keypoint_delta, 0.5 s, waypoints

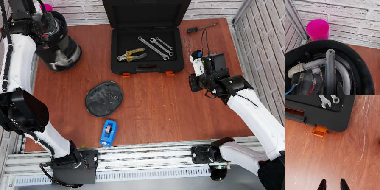R 223 691 336, -18 83 52, 95 1 32, 18. L -392 584 540, -20 64 74, 97 0 25, 14. Camera 856, 1 94 35, 100 -1 0

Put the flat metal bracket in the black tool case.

R500500499497500500505500502 L618467480559506488569506512
